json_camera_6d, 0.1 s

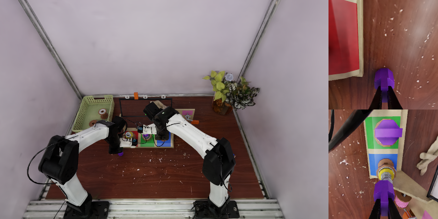R -13 122 831, -3 35 93, 0 -93 36, 8. L -259 236 916, 1 63 77, 13 77 -63, 8. Camera 900, -1 -63 -77
{"right": {"position": [-0.013, 0.122, 0.831], "rotation": [-0.999, -0.015, -0.028, 0.004, -0.935, 0.355], "gripper": 0.008}, "left": {"position": [-0.259, 0.236, 0.916], "rotation": [0.991, -0.108, 0.078, 0.133, 0.766, -0.629], "gripper": 0.008}}

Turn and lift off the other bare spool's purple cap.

{"right": {"position": [0.019, 0.133, 0.825], "rotation": [-0.997, -0.052, 0.049, 0.069, -0.886, 0.458], "gripper": 0.000}, "left": {"position": [-0.259, 0.238, 0.918], "rotation": [0.991, -0.108, 0.077, 0.133, 0.770, -0.624], "gripper": 0.040}}
